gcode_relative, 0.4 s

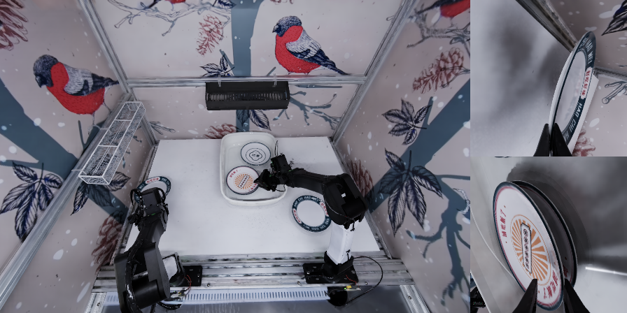R 394 -49 50, 29 62 -73, -31 -66 -68, 26. L 286 429 75, 63 38 -67, 59 33 74, 4. Camera -128 69 889, 64 -1 -77, -2 -100 -1

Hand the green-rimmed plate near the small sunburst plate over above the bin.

T1 G91 G1 X-2.9 Y-4.9 Z3.1
T2 G91 G1 X0.0 Y0.0 Z0.0 A0.0 B0.0 C0.0 S0.0
